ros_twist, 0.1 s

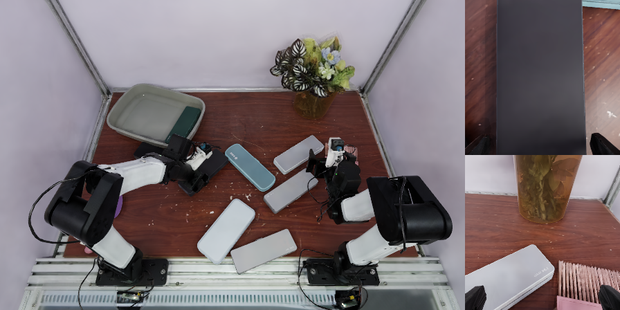R 362 -306 99, 96 -5 -26, -3 -100 7, 94. L 314 138 29, 34 -31 -89, -68 -73 0, 84. Camera -111 10 846, 53 0 -85, 0 -100 0

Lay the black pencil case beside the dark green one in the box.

right_twist: {linear: {x: 0.000, y: 0.000, z: 0.000}, angular: {x: 0.00, y: 0.00, z: 0.00}}
right_gripper: {position: 0.094}
left_twist: {linear: {x: -0.003, y: 0.006, z: -0.005}, angular: {x: 0.03, y: -0.04, z: -0.03}}
left_gripper: {position: 0.081}
